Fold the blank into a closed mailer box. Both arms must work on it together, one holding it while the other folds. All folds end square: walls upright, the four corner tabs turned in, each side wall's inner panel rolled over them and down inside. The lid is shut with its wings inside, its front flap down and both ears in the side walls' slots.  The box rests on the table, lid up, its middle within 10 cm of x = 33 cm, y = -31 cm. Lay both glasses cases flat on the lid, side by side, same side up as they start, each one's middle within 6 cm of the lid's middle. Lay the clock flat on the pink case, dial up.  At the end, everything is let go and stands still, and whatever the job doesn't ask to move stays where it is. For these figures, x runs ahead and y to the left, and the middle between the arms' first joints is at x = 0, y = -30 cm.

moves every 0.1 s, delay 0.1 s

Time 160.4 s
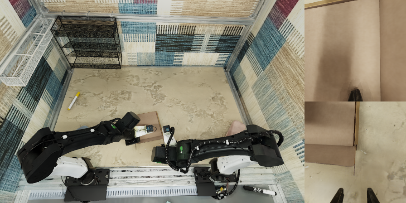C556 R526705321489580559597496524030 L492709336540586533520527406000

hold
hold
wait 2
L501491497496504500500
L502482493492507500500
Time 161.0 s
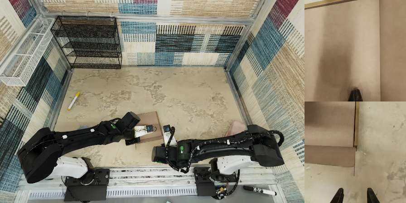C556 R526704321488580559597497524030 L492709336540586532520527406000

L505481506485506499500
L509482522481504497500
R502501500500502500500 L515485550481499494500
R504501500500505501500 L520485566483498492500
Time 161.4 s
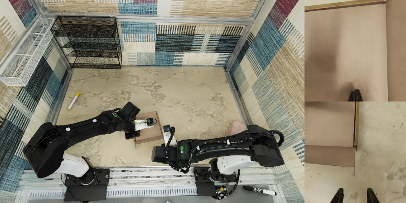C556 R526704321488580559597497524030 L492706342539590519519512403000

R487499493500505501500 L522489559489499492500
R469497486500504501500 L520493545495501492500
R443497481 L513501518497502495500
R432501480 L510506506498503496500
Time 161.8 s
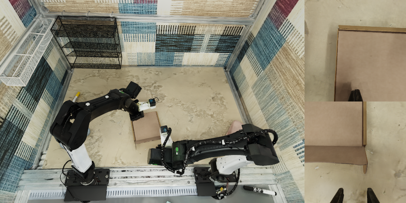C556 R520703319488580559598499521030 L496706361542590511525500403000

R436504485501503500500 L507506501499502497500
R445506488502503500500 L506506501500502498500
R460507494502503500500 L505503502501502498500
R466508497502503499500 L505502502
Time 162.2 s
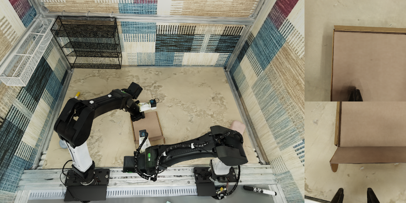C556 R496702314486579559598503520030 L497709361543590507524497403000

R482508499 L504500502
R493508500501501497500 L504500502
R503508500501500496500 L504500502
R504507500501500496500 L504500502
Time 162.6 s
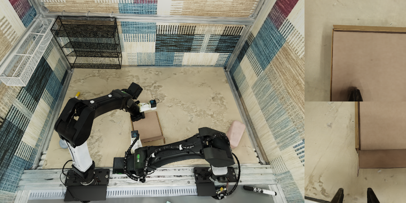C556 R489703314485579560598504518030 L497709361543590507523497403000

R504507500501500497500 L504500501
R504507500501500497500 L503500501
R503507500501500497500
R503507499501500497500
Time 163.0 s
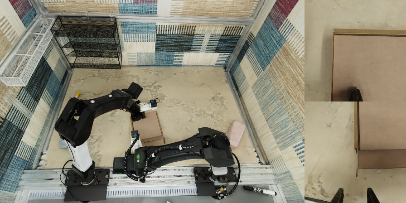C556 R489703314486579560598504518030 L498709362544589507522497403000

R503505499
R502502499
hold
hold
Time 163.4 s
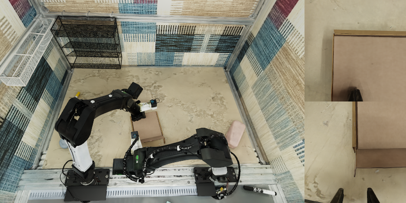C556 R490704314488579561598501518030 L498709362544589508522497403000

hold
R509487504497496497470 L499500499
R517474508495493495470 L499501499
R520470520494493497489
R519470529494494500500
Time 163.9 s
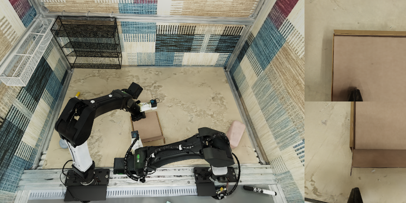C556 R492702315488579560598498521000 L498709362544589508522497403000

R517483536496497502500
R513495536497499503500
R509510522497500503500
R505517510497499504500
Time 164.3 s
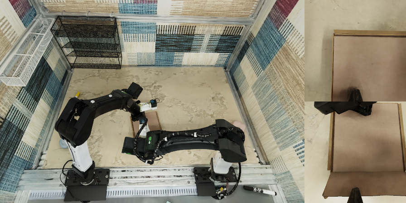C556 R500697328491580559598497518000 L498709362545589508522497403000

R502520494497498505500
R500520488497497505500
R495517485497497506500
R492515484497497506500
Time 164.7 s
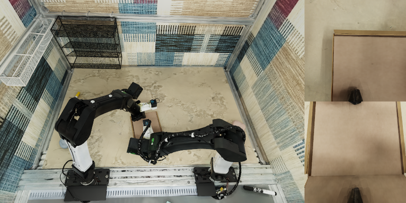C556 R504706327494581558598494519000 L498709362545589508522497403000

R491514488497498506500
R493516491497499505500
R493517495497499504500 L499501499
R493519496497499504500 L499501499
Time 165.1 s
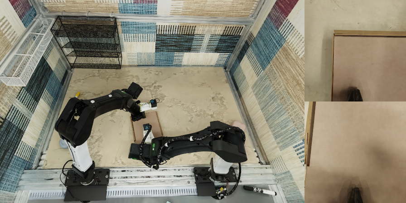C556 R504710325490581558598496521000 L498709362545589507522497403000

R495519498497499502500 L498501499
R498518499497500501500 L498501499
R497513499497500501500 L498501500
R497508499497500502500 L498501499
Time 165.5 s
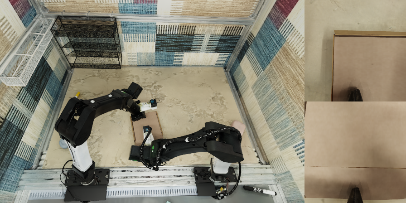C556 R504715324491581558598496521000 L498709362545589507522497403000

R497505500497500502500 L498501499
R497504500497500502500 L498501499
R497504499497500502500 L498501499
R497504499497500502500 L498501499
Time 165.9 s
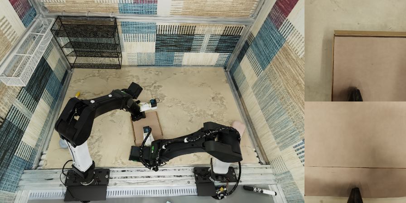C556 R504715324491581558598496521000 L498709362545589507522497403000

R497503499497499501500 L498501499
R498503499 L498501500
R499502499 L498501500
L498501499
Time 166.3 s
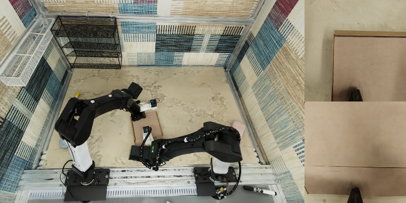C556 R503716324489582556598498521000 L498709362545589507522497403000

L498501499
L498501499
L498501500
R498503506 L498501499
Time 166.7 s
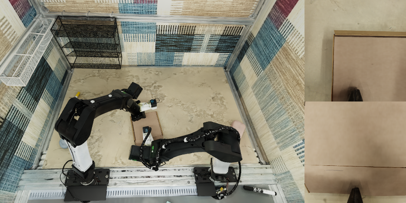C556 R503716324489582555598498522000 L498709362545589507522497403000

R495506512501499501500 L498501499
R494507516 L498501500
R495505517501499501500 L498501499
R495501514 L498501499
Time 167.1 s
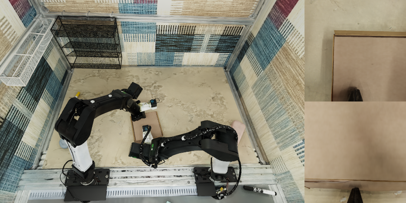C556 R503718327489582556598498522000 L498709362545589507522497403000

R496500512500500501500 L498501500
R496499508 L498501499
R496498505 L498501499
R496497503 L498501499
